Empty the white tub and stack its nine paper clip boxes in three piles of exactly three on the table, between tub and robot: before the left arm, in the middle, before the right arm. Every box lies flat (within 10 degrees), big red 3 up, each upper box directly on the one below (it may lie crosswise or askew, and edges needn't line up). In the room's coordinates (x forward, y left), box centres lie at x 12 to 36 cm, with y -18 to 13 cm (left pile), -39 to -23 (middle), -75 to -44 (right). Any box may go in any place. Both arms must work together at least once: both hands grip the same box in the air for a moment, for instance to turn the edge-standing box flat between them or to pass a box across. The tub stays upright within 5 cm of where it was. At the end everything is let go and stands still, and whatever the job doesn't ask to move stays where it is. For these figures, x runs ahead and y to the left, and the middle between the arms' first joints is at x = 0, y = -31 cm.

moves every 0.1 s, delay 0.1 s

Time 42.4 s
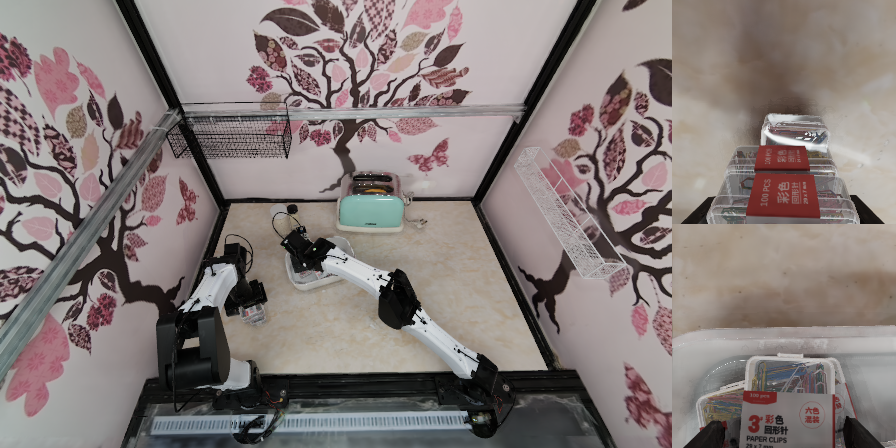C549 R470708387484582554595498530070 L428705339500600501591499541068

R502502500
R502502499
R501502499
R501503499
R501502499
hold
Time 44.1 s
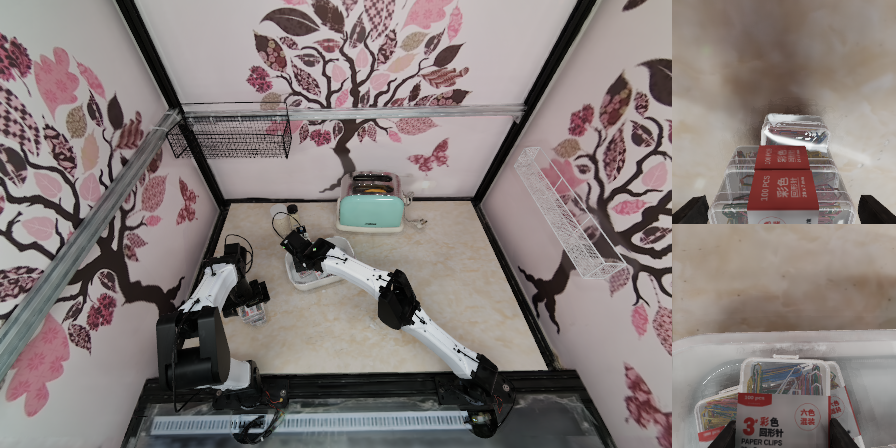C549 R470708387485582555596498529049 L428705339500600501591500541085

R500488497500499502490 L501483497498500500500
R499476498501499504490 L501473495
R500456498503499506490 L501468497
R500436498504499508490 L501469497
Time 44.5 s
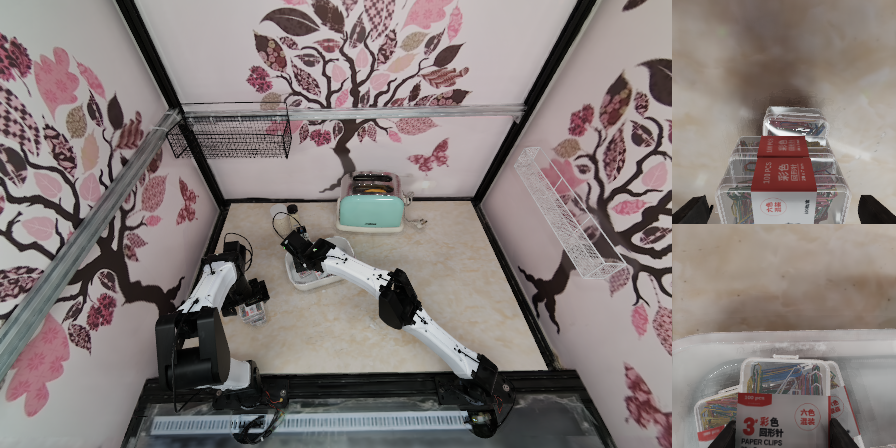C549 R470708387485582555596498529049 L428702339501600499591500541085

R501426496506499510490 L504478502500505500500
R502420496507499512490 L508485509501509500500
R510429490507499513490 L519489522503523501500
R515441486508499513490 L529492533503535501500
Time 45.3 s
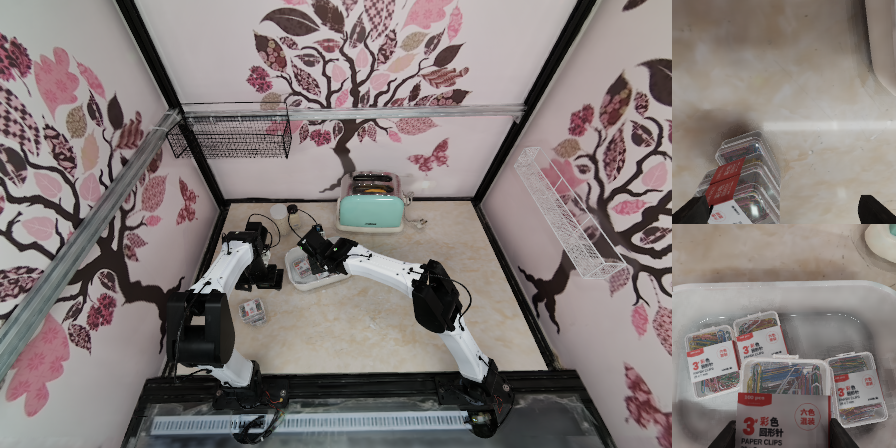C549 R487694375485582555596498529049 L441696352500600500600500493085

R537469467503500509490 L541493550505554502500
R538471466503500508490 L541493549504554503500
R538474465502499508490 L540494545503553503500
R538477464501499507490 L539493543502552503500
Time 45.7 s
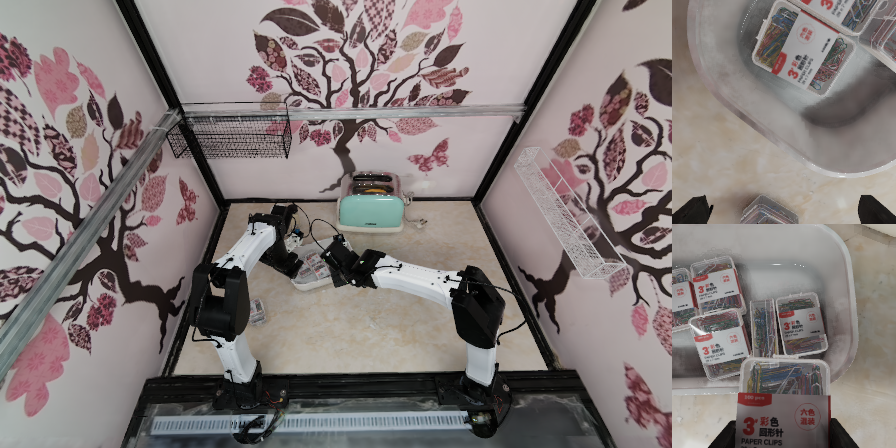C549 R504691363486583554596497529049 L454695369499600505583503444085

R539480463501499506490 L531494531501542503500
R540482462500500506490 L524495522501532502500
R541484461500500505490 L514496509500518501500
R544487461499500504490 L508496504500509501500
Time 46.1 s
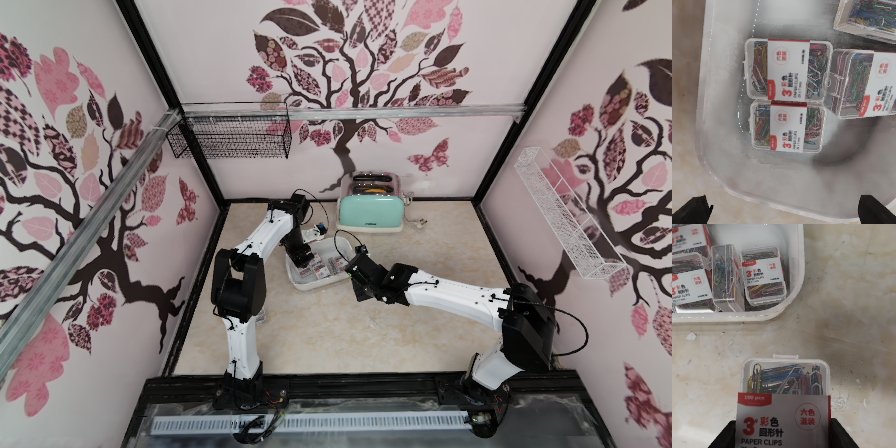C549 R520689351486583553596498530049 L463694380499600508555507417085

R546489459498500502490 L506497501500504500500
R548492458 L506497500
R549501458497500501490 L506497501
R550511458497500500490 L506497501
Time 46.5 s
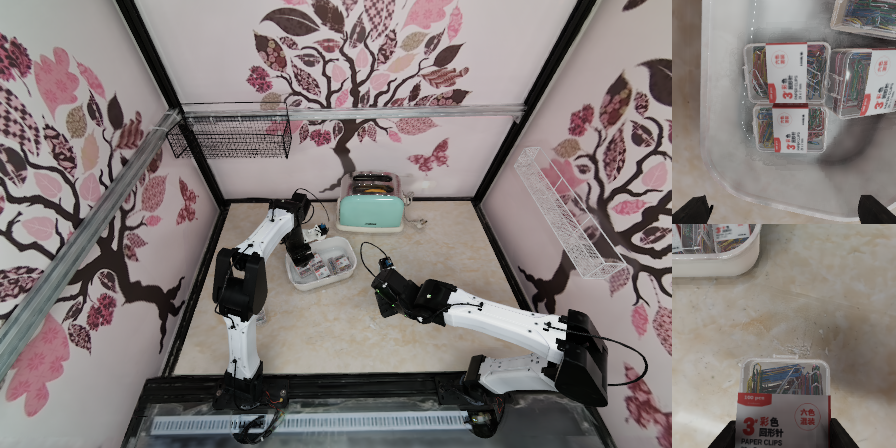C549 R535687339485584553595499530049 L463694381498600508551508414085

R546527462 L506497501
R540540465498500502490 L505498500
R529537474 L504499499
R517527483500500503490
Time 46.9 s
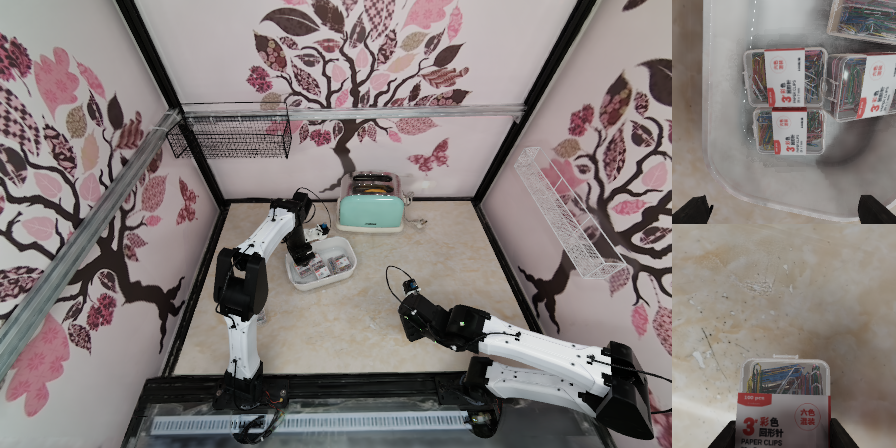C549 R552698326488586550595496530049 L464694381498600509550508414085

R501508495501500505490
R495500500502500506490
R493495502502501506490
R494495502502501505490
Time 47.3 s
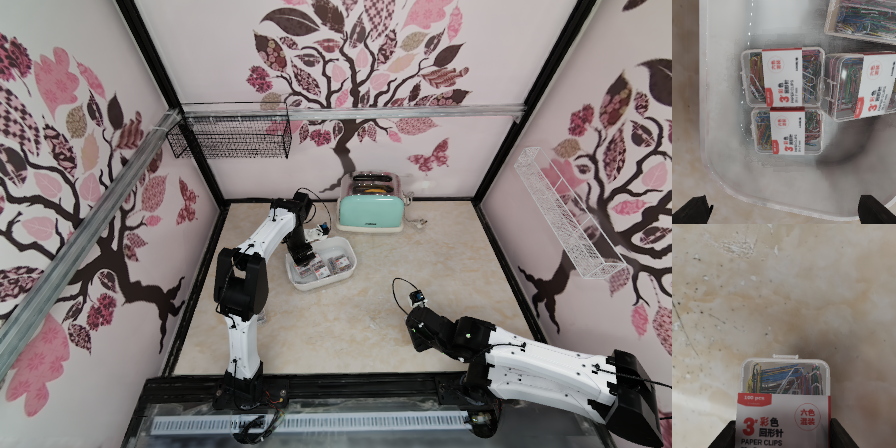C549 R556703323488587549595496530049 L464694381498600509550508414085

R494495501502501505490
R494495501502500504490
R495496501501500504490
R498498501
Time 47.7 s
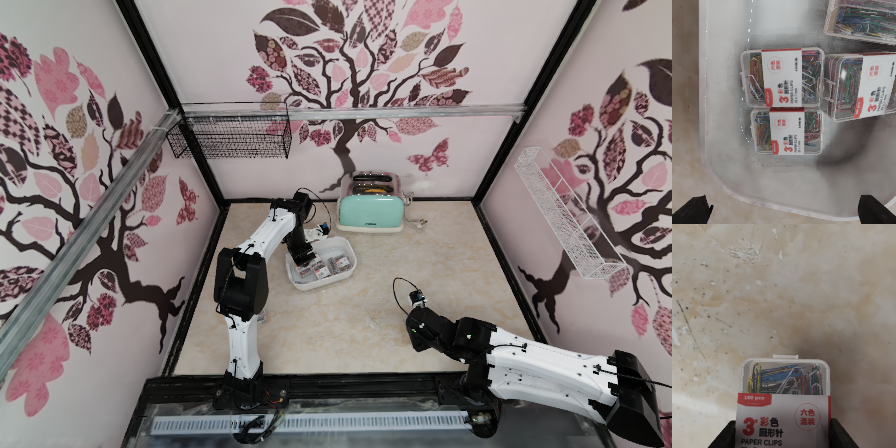C549 R554702323485585550595499530049 L465694380499600508550508414085

hold
hold
hold
hold
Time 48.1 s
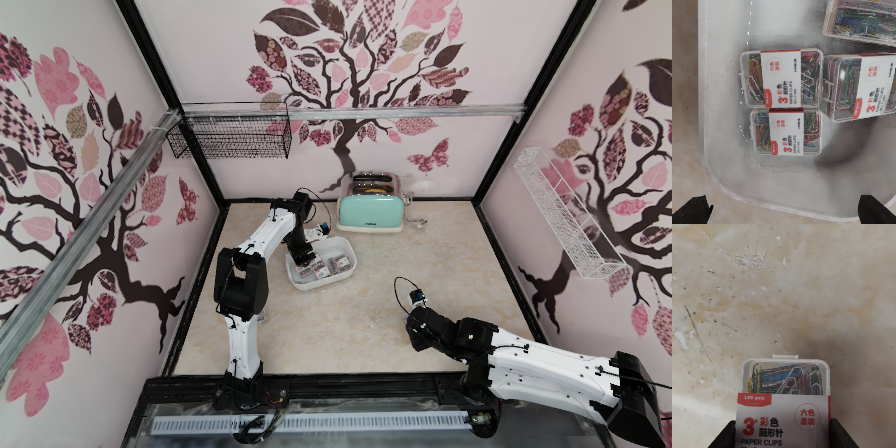C549 R554702323484585550595500530049 L465694380499600508550508414085

hold
hold
hold
hold
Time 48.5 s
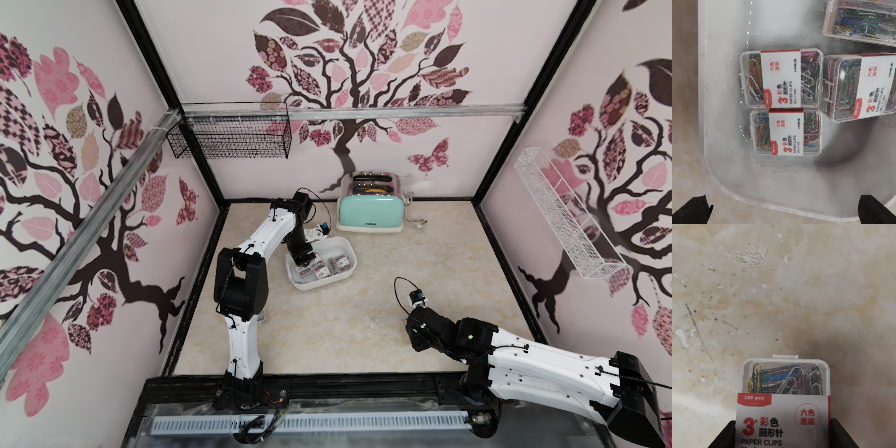C549 R554702323484585550595500530049 L465694380499600508550508414085

R500503500502500501490 L500506500500498501500
R500506500504500502490 L500512500501497501500
R499511501506501504490 L499524502502497501500
R497512504508502505490 L498535504502496501500
R495514505507501504490 L498540506503497501500
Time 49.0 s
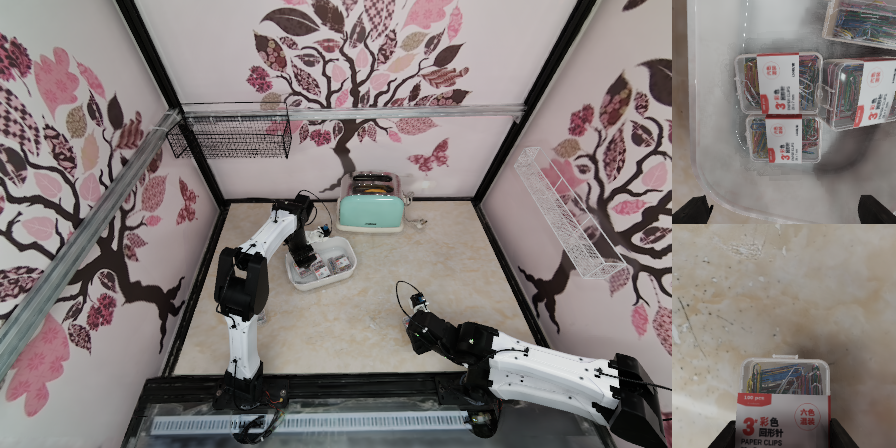C549 R555706322483584551595501531049 L465697380499600508550508414085

R494514505505501504490 L498541510504498501500
R494512506504501503490 L498538509503499501500
R495512505503501502490 L497534508503499501500
R496509504503501501490 L497526506
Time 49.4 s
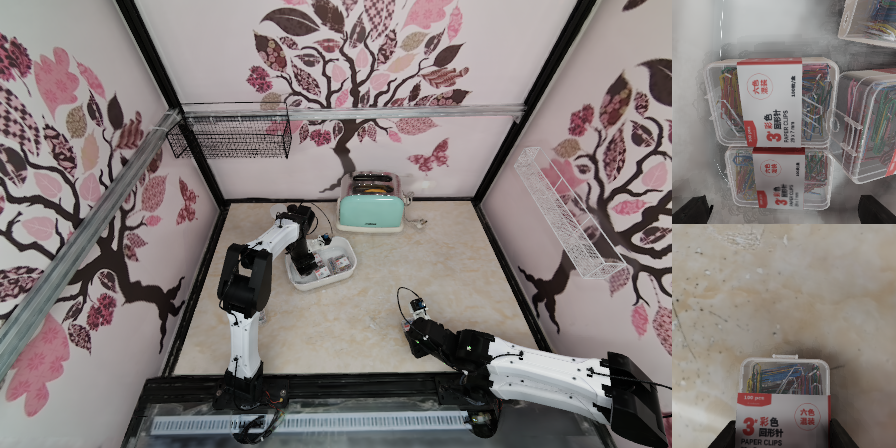C549 R554712322480582553595503530049 L465709381499600508551507414085

R498507504 L496521503502499501500
R498503503 L496514501
R499501503502501500490 L495511498500499502500
R500499503 L495508497
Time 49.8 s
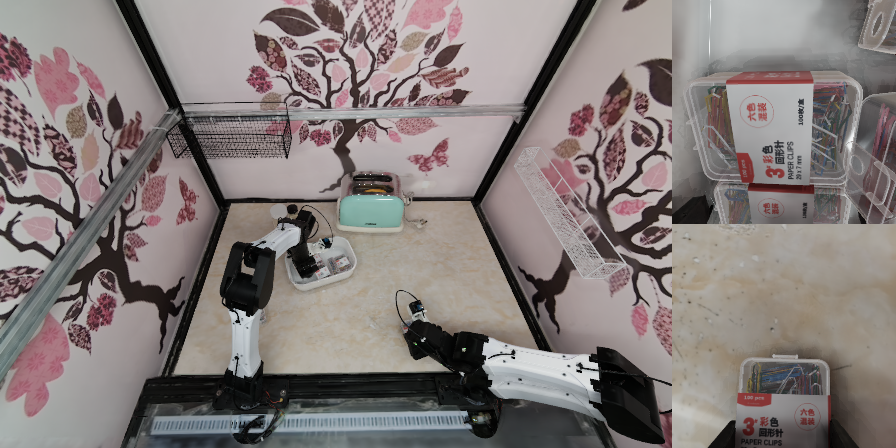C549 R554715322481582553595503530049 L466715382499600509551508414085

R500499502 L495507497
R500499502 L495506497
R500499502 L495506497
R500499502 L495506497
R500499502 L495506497
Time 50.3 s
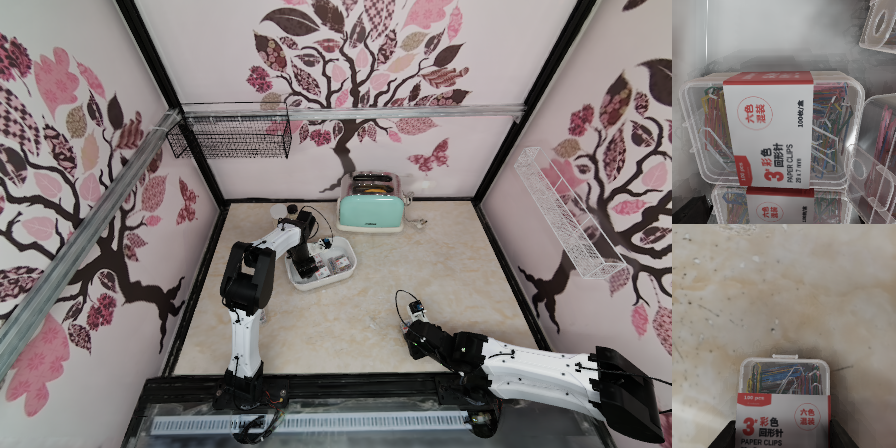C549 R554715322481583553595503530049 L466715382499600509551508414085

R500498502 L495505498
R500498502 L496503499
R500498502 L497502500
R499498501 L498501499
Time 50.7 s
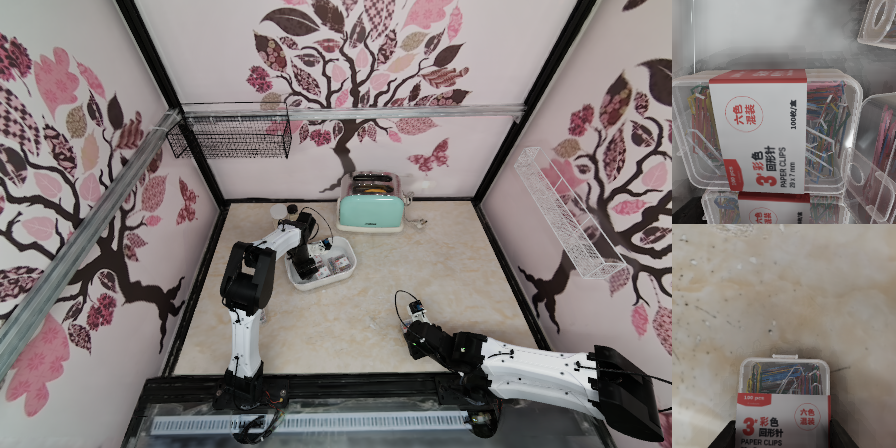C549 R555715322482582554596502530049 L465716381499600509551508414085

hold
hold
hold
hold
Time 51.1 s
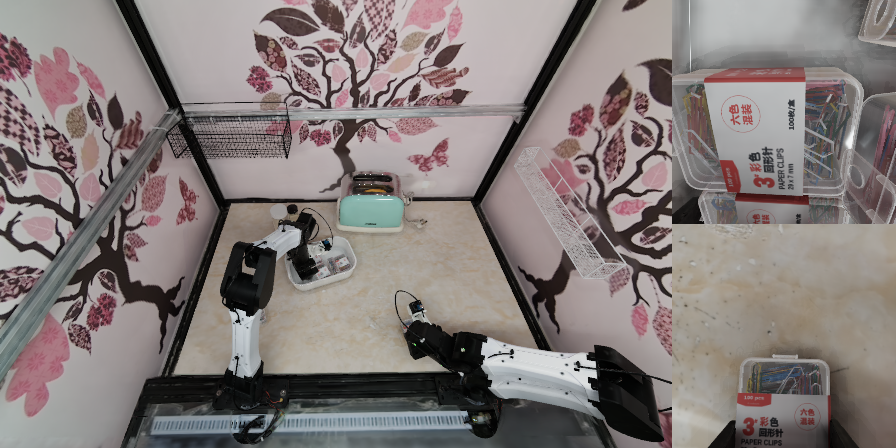C549 R555715322482582554596501529049 L465716381498600509551508414085

R499499501500499500516 L500500500500499500473
R499499501500499500516 L500500500500499500473
R499499500500500500511 L500500500500500499486
L501500500500500499490
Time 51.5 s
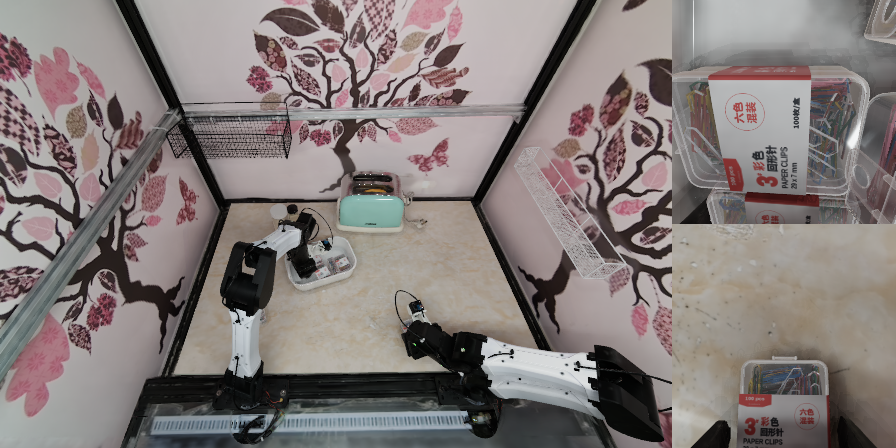C549 R554715322482582555596502529064 L465716381497600509552509415069

L501500500499500499490
L500500500500500500490
R502490498 L500499500
R503480497499500498500
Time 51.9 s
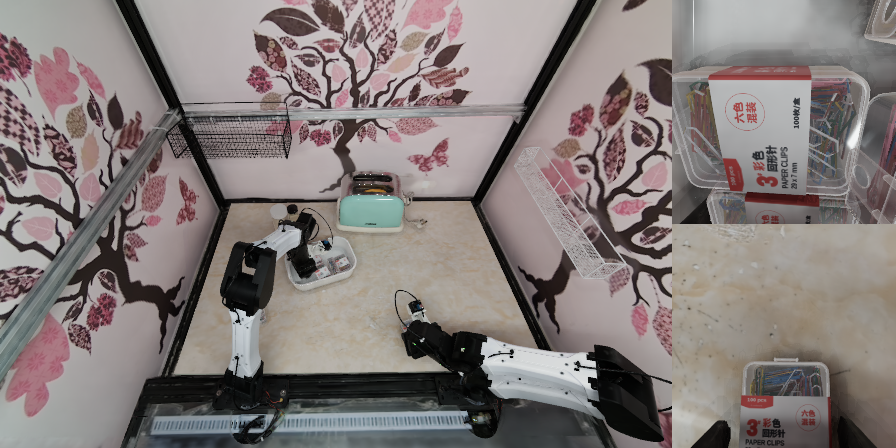C549 R554715323482582555596502529064 L465716381497600509552509415069

R510454494498500495500 L500488498499500500490
R519436490496500491500 L499477497
R517441492497500493500 L498455494497500501490
R513459495497500494500 L498433494497500500490
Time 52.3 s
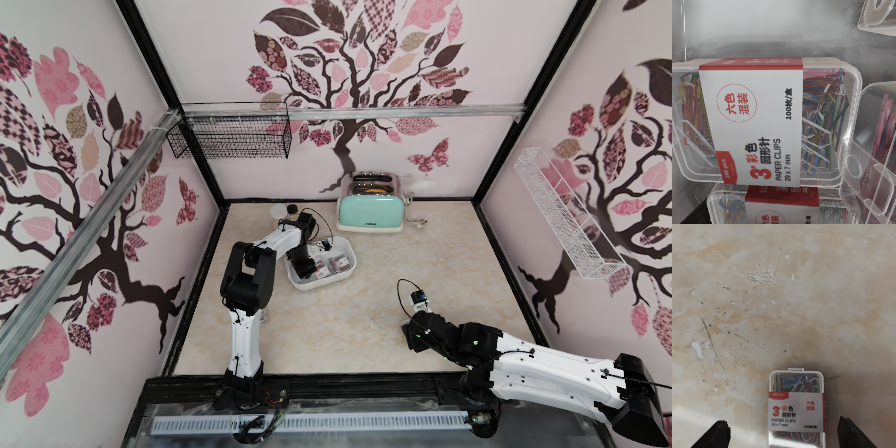C549 R552696323479580556595504530064 L465715380497600506552507415069

R512489495496500493500 L499425496
R508500496497500495500 L498427493
R506504497498500497500 L504446487500500499490
R504503497 L512462483502500499490
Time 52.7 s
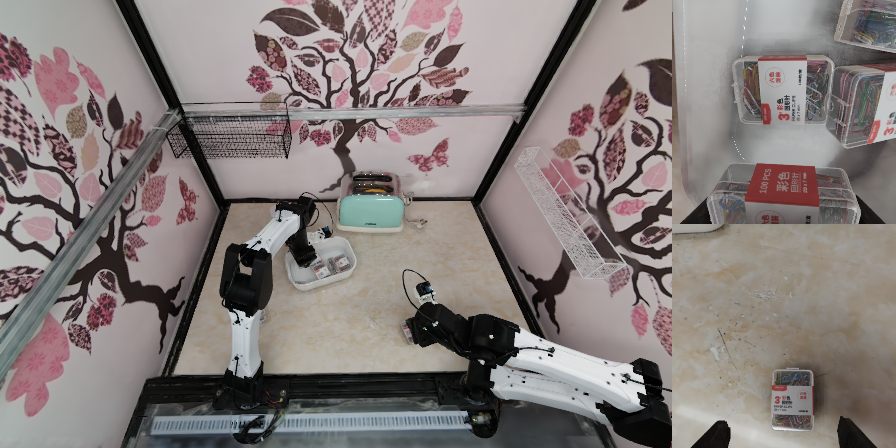C549 R553688323479580556595503530064 L465698382496600506552507415069

R504503498 L533475468501499498490
R504503498 L552480457501497497490
R504503499 L566483443500497497490
R504503498 L570484438499495497490
